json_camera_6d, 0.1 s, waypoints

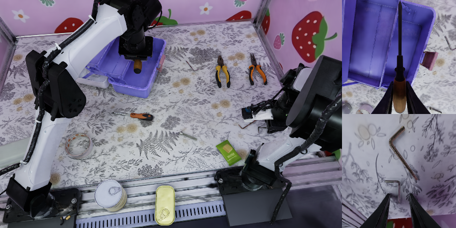R 343 41 763, 1 51 86, 8 -86 50, 39. L -112 -191 750, -6 21 98, 100 4 6, 23. Camera 697, 0 -50 -86
{"right": {"position": [0.343, 0.041, 0.763], "rotation": [-0.996, -0.067, 0.052, 0.085, -0.860, 0.503], "gripper": 0.039}, "left": {"position": [-0.112, -0.191, 0.750], "rotation": [0.029, -0.977, 0.213, 0.997, 0.042, 0.057], "gripper": 0.023}}

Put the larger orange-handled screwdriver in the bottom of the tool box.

{"right": {"position": [0.343, 0.041, 0.763], "rotation": [-0.996, -0.071, 0.048, 0.086, -0.859, 0.505], "gripper": 0.038}, "left": {"position": [-0.119, -0.183, 0.787], "rotation": [0.171, -0.945, 0.280, 0.980, 0.192, 0.047], "gripper": 0.000}}
